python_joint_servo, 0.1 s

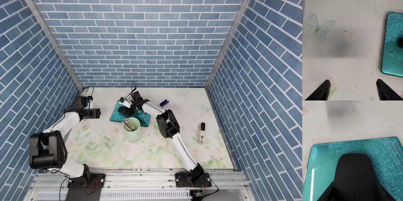R joints 36 150 125 -23 -29 -28, 475 136 40, 19 74 -65, 96 -26 -2, 57. L joints 6 90 60 -25 3 4, 397 337 112, 57 0 -82, 0 -100 0, 73. Camera -127 -58 886, 64 -1 -77, -1 -100 1
right.servo_j([0.627, 2.613, 2.180, -0.399, -0.507, -0.483])
right.gripper.move(0.057)
left.servo_j([0.099, 1.571, 1.041, -0.438, 0.055, 0.076])
left.gripper.move(0.073)

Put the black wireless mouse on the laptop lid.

right.servo_j([0.637, 2.623, 2.194, -0.357, -0.481, -0.482])
right.gripper.move(0.017)
left.gripper.move(0.074)
